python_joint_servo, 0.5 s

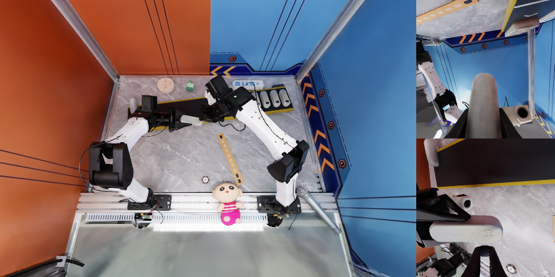R joints 40 121 122 -65 -21 40, 349 62 210, 11 54 -83, 12 -84 -53, 11. L joints -2 102 63 -20 78 -113, 351 124 181, 7 -98 -18, 99 4 16, 34. Camera 5 33 853, 36 0 -93, 2 -100 0
right.servo_j([0.695, 2.112, 2.138, -1.133, -0.364, 0.695])
right.gripper.move(0.011)
left.servo_j([-0.039, 1.779, 1.107, -0.356, 1.364, -1.975])
left.gripper.move(0.034)

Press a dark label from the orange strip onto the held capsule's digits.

right.servo_j([0.695, 2.128, 2.137, -1.133, -0.357, 0.689])
right.gripper.move(0.004)
left.gripper.move(0.015)
